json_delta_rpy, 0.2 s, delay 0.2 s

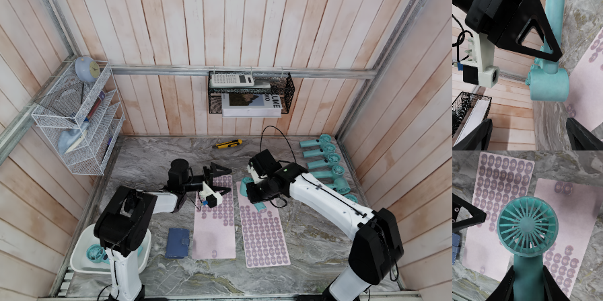R 324 -78 148, 28 24 -93, 28 -95 -16, 31. L 377 12 166, 14 -99 -8, -32 3 -95, 80. Camera -93 48 896, 64 -3 -76, -2 -100 3

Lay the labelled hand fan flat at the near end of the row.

{"right": {"position": {"x": -5.2, "y": -24.7, "z": -3.9}, "rotation": {"roll": -0.9, "pitch": -1.8, "yaw": -7.7}, "grip": 0.00}, "left": {"position": {"x": -3.8, "y": 19.2, "z": 1.5}, "rotation": {"roll": -2.2, "pitch": 5.3, "yaw": 5.1}}}
